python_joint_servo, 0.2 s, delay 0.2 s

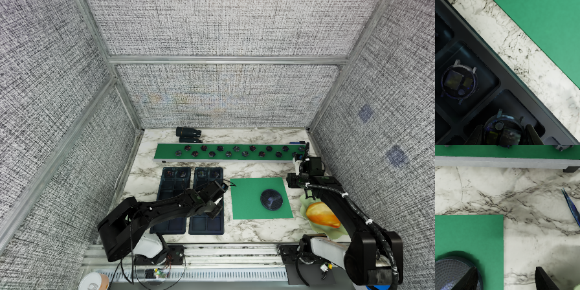R joints 0 67 43 -33 0 1, 297 -304 115, 55 0 -84, 0 -100 0, 52. L joints -51 81 39 -24 -3 -7, 194 76 44, 30 -28 -91, -69 -72 0, 36. Camera -131 69 885, 64 -1 -77, -1 -100 1
right.servo_j([0.001, 1.165, 0.743, -0.573, 0.000, 0.010])
right.gripper.move(0.052)
left.servo_j([-0.897, 1.408, 0.683, -0.423, -0.058, -0.129])
left.gripper.move(0.036)

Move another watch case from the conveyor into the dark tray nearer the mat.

left.servo_j([-0.901, 1.458, 0.626, -0.338, -0.060, -0.137])
left.gripper.move(0.026)
